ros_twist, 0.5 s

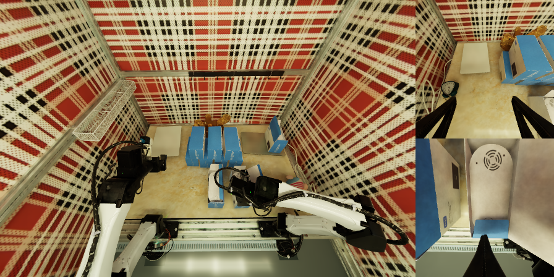R 115 -119 145, 22 0 -98, 4 -100 1, 0. L 258 300 288, 79 0 -62, 0 -100 0, 92. Camera -50 53 799, 63 0 -77, -1 -100 -1

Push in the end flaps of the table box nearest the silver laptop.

right_twist: {linear: {x: 0.128, y: 0.028, z: 0.043}, angular: {x: -0.01, y: -0.47, z: 0.04}}
right_gripper: {position: 0.000}
left_twist: {linear: {x: 0.002, y: -0.002, z: 0.000}, angular: {x: 0.00, y: -0.01, z: 0.00}}
left_gripper: {position: 0.093}
